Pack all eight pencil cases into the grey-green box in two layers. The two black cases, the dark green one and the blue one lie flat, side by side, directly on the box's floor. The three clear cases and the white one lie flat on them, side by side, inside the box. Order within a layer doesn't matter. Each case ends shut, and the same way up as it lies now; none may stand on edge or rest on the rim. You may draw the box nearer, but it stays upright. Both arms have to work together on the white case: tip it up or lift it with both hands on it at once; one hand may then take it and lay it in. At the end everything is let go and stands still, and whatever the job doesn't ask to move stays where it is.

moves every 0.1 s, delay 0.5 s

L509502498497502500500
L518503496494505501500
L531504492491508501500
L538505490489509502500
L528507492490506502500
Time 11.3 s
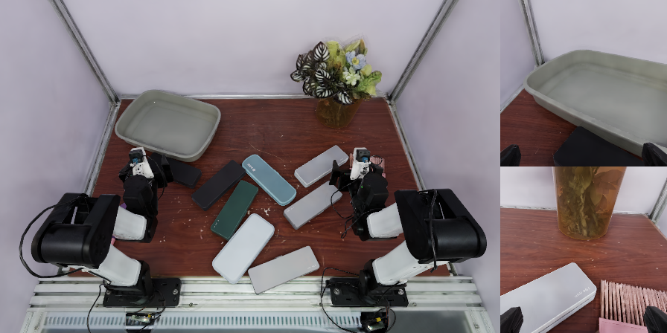C558 R580687371505526596600492497094 L420681370482518597598500519095

L527511492487506502500
L529511493486506502500
L528506494489506501500
L532506493488507501487
L532509490486506502487
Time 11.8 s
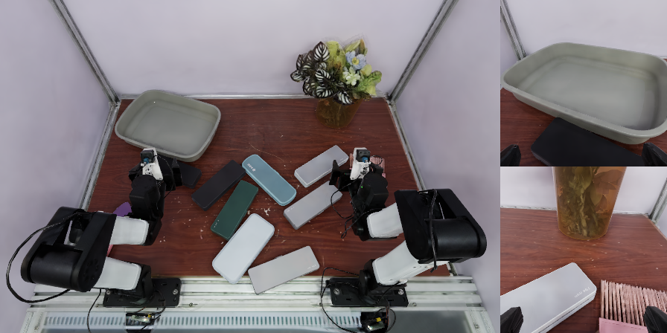C558 R580687371505526596600492497094 L431682367492525596600502508095

L531506491487506502493
L534505491487507501500
L533507490486506502500
L531506490487506501500
L534507489487507502500
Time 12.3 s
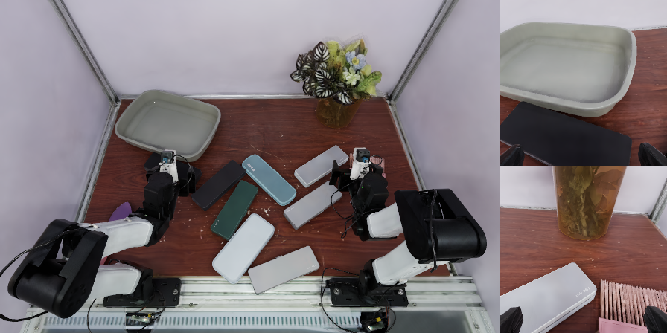C558 R580687371505526596600492497094 L443685364502540592600506496086

L534511489485507502500
L533511489486507502500
L535509489486508502500
L536509488485508502500
L535509488486508501500
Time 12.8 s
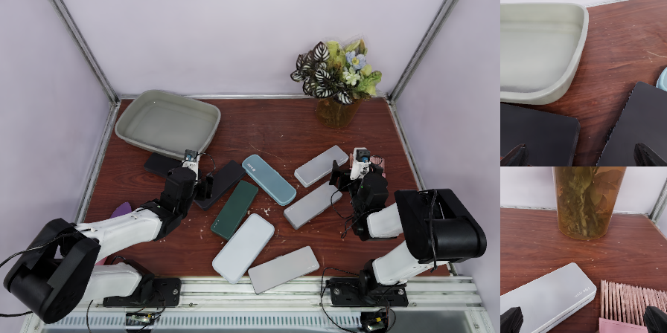C558 R580687371505526596600492497094 L459687361513553584598506481082

L536509488486508501500
L533509487486508501500
L531508489487508501500
L525505490489506501500
L520505491491505501500
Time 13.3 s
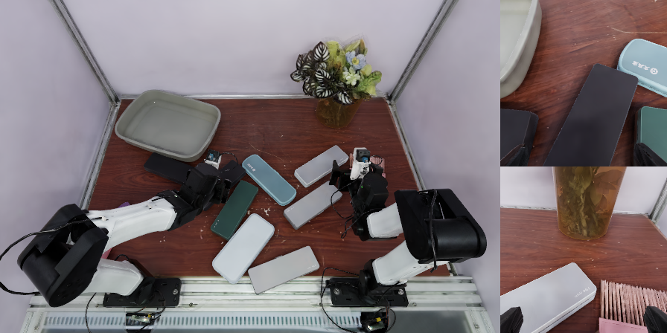C558 R580687371505526596600492497094 L473690357520567572595506469082

L518504492492504501500
L516503493493504500500
L514502495494503500500
L512501496495502500500
L512501496495502500500
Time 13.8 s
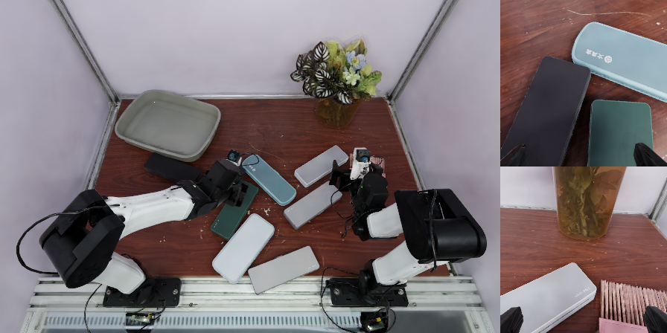C558 R580687371505526596600492497094 L485692354525576559591502459082

L513501496495502499500
L512501496495502499500
L510500497496502499500
L507499498
L505499498
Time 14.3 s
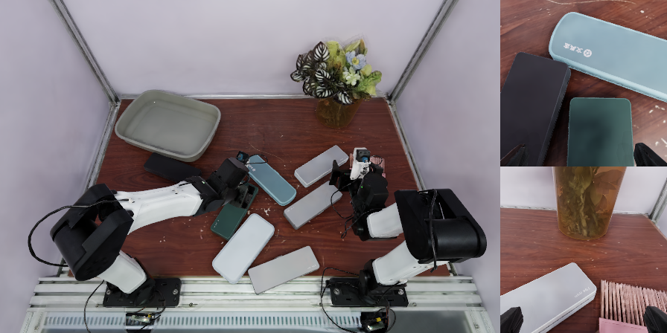C558 R580687371505526596600492497094 L490694352527581553589501455082

L504498499
L504498499
L504498500
L504498500
L502500500
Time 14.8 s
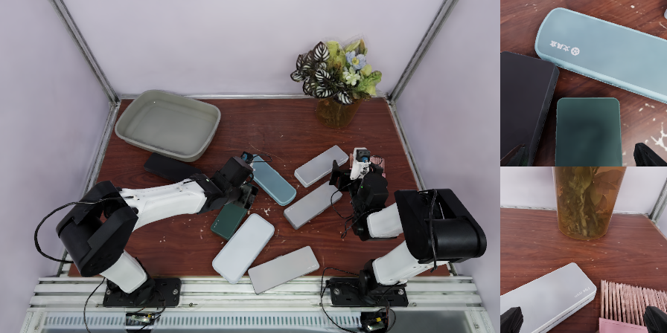C558 R580687371505526596600492497094 L492694351528582549588499453082

hold
hold
hold
hold
hold
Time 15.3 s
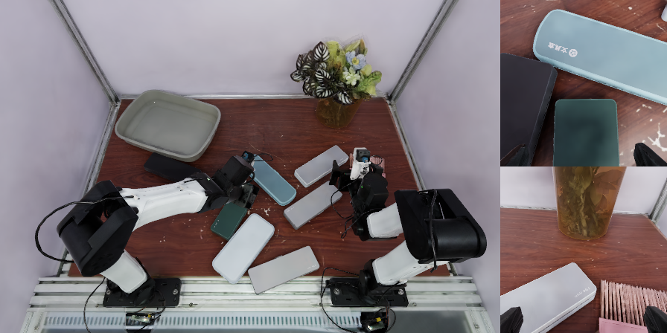C558 R580687371505526596600492497094 L493694352528583549588498452082

L500508499
L501516498
L501520498
L500517497
L499515498
L500511500
L499513500
L499513499
L498513499
L499512499
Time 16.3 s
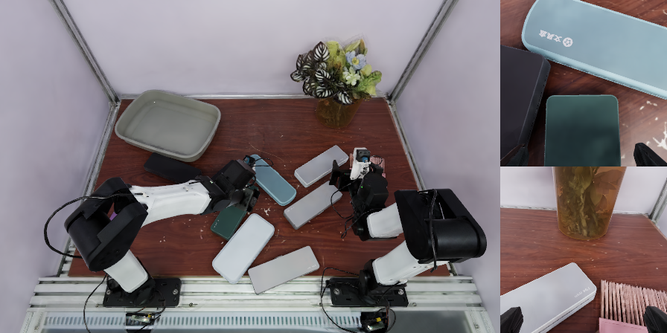C558 R580687371505526596600492497094 L494699351528584547588498452082

L499512499
L498509499
L498506499
L498504499
L498504498
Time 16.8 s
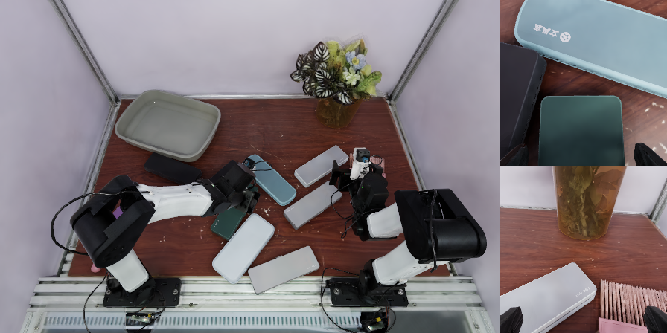C558 R580687371505526596600492497094 L494702351528583548588498452082

L497504498
L497504498
L498504498
hold
hold
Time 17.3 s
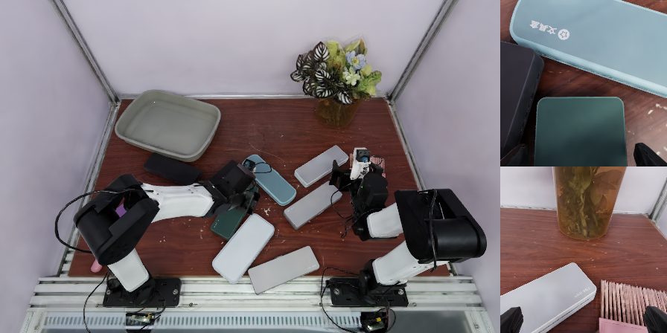C558 R580687371505526596600492497094 L494704351528583548588498452082

hold
hold
hold
L499500500500501500467
L499500500500501500467
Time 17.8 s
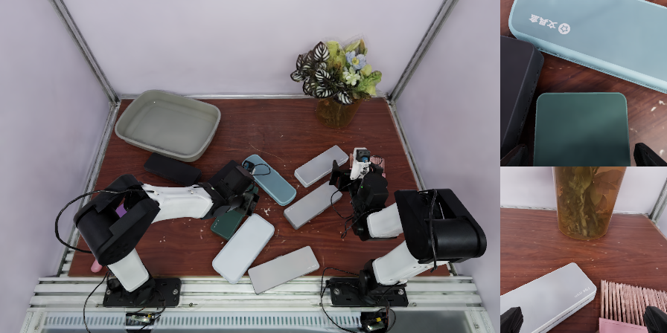C558 R580687371505526596600492497094 L494705351529583548588497452082

L499500500500501500481
L499500500500500500481
L499500500500500500481
L499488500
L499475500
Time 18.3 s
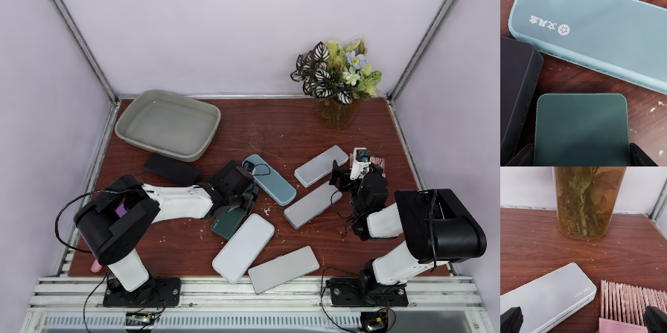C558 R580687371505526596600492497094 L494705351529583548588497452069

L498456501
L499437506
L494434522
L484443534501499498490
L474465538499498500490
L474479535497499501490
L482486529
L486488531498502500490
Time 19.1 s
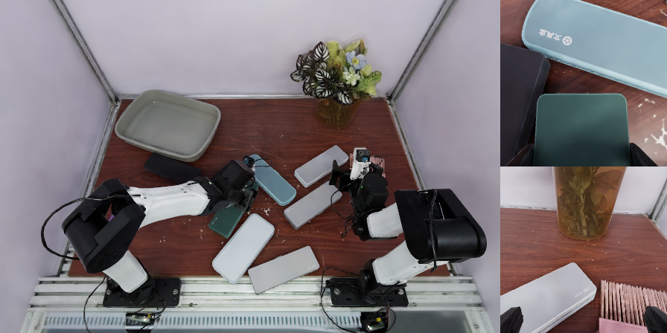C558 R580687371505526596600492497094 L494695351529583548588497452069

L485488534499502499490
L486486534
L486485537500501498490
L486484537500501498490
L487485535
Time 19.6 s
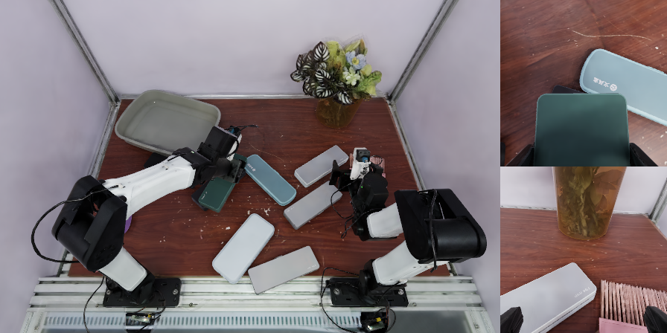C558 R580687371505526596600492497094 L484684367527582550590496458069

L485487536500501497490
L485488536
L486489535499501497490
L485490536
L485491536500501498490
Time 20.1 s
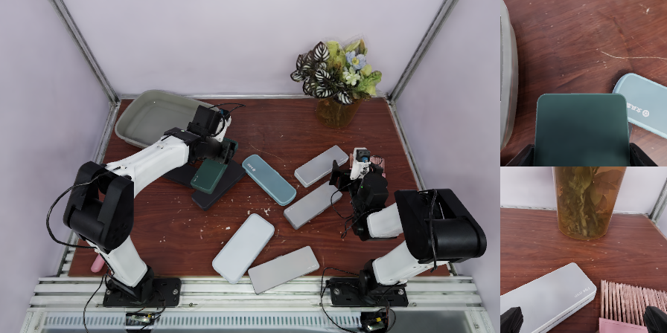C558 R580687371505526596600492497094 L478682380527583549591494460069

L486492534
L484494535500501498490
L483495536499500497490
L484495535
L484496533
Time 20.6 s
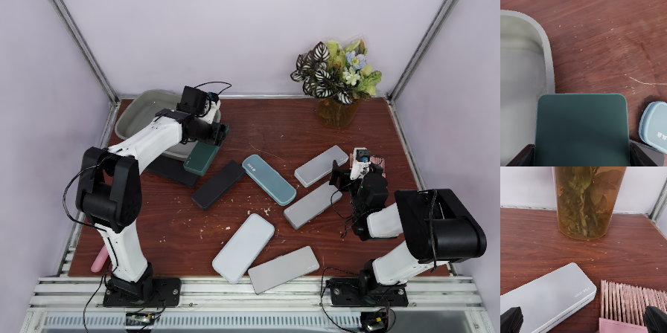C558 R580687371505526596600492497094 L469680396528582549592491462069

L486497529499501498490
L489497525
L491497521499501498490
L494496513
L497499509
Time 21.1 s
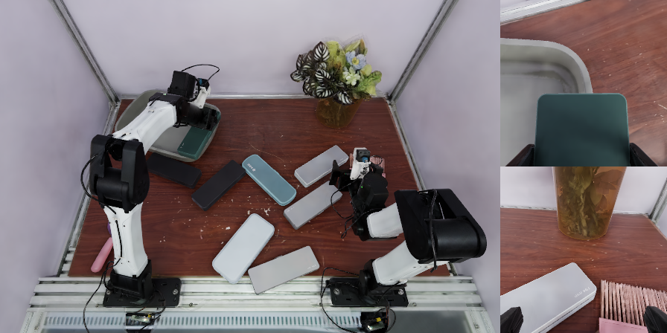C558 R580687371505526596600492497094 L461681411528582550593490465069

L498501506
L498503507
L497502508
L497500509
L497498510502500498490
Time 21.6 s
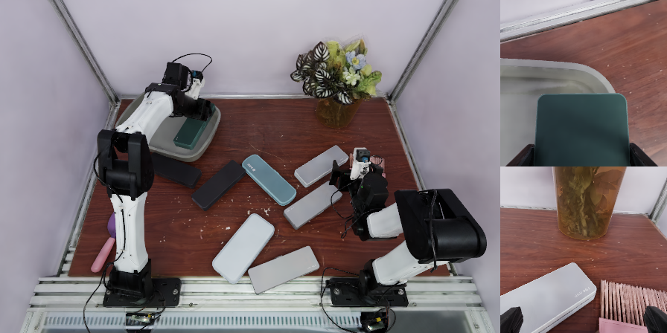C558 R580687371505526596600492497094 L457682421528582550593488466069

L498498510502500498490
L499496510503501498490
L499494510503501498490
L500491509504501498490
L500489509504501498490
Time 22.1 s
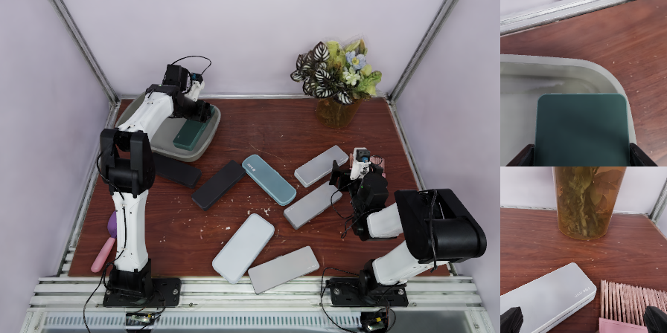C558 R580687371505526596600492497094 L456686422528583548593488466069

L501489509504501498490
L501490508504501498490
L500491507503501499490
L500495504
L500498502
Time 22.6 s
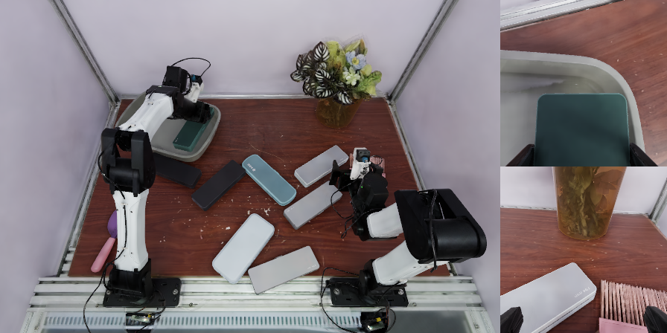C558 R580687371505526596600492497094 L455688422528584547593487467069

hold
L500502499
L500502499
hold
hold
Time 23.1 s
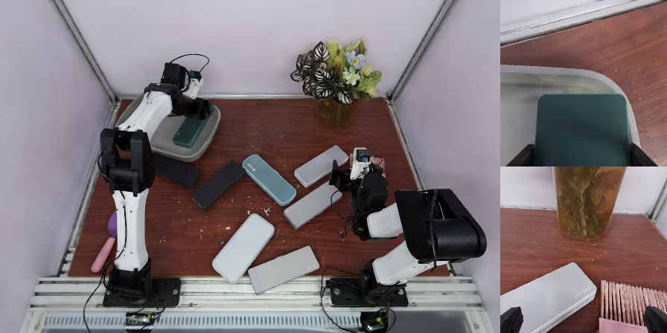C558 R580687371505526596600492497094 L455685424530581550593487465069

hold
hold
L500509500
L500518500
L500531500
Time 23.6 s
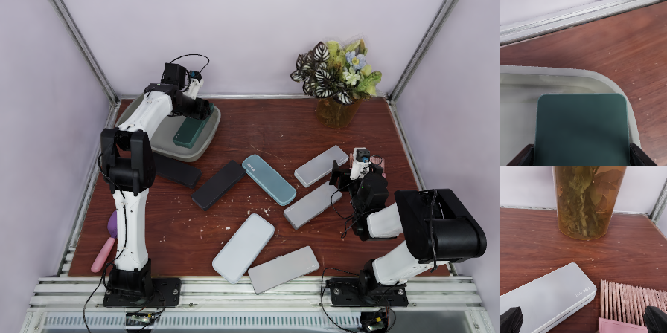C558 R580687371505526596600492497094 L455685425530581550593487465069

L500543500
L500545499
L500539501500499500490
L501526502
L501517504
L501510503
L501508501
L500508499
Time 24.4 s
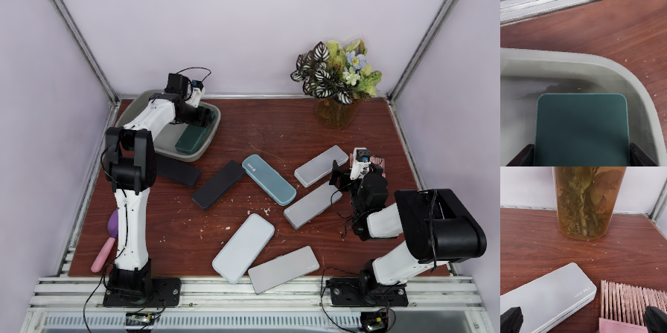C558 R580687371505526596600492497094 L455697424530583548593486466069

L500508497
L500507497499499500514
L500504498499499500509
L500501500500499500507
hold
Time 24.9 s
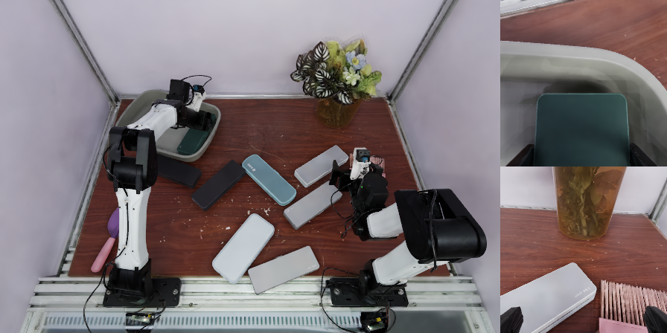C558 R580687371505526596600492497094 L455701425530581550593487465069

hold
L499502499
hold
L499488499
L499474499
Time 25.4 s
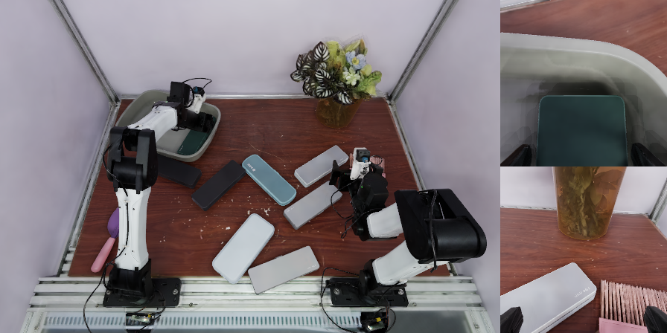C558 R580687371505526596600492497094 L455702425530581550593487465078

L500453495
L501432495
L504431482501503501500
L506433470502505502500
L508443463502507502500
L510461456501509503507
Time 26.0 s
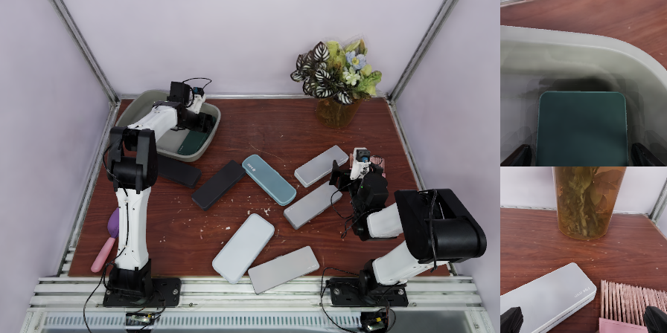C558 R580687371505526596600492497094 L455702424529582548593486466078

L511475453500510504507
L510482453499510504500
L511480455501511504500
L511477456503511503500
L510477457503511503500
